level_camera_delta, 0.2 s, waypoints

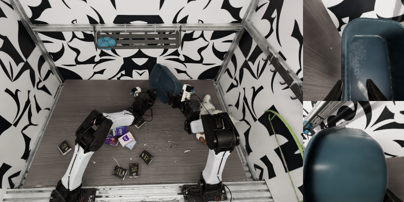R 141 714 610, -46 0 89, 81 42 42, 65. L 35 753 640, 44 23 87, 25 -96 13, 36. Camera 879, 2 79 61, 100 -2 0

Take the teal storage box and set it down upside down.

R501491499519501471460 L485490465499501500501
